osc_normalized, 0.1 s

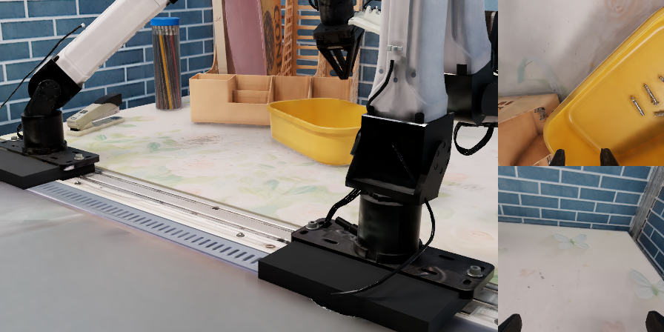R 367 -331 123, 98 -11 -19, -8 -99 15, 94. L 425 1 135, 27 -5 -96, -93 -27 -25, 24. Camera -539 -562 296, 74 60 -30, 63 -78 0

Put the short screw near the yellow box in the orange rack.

done
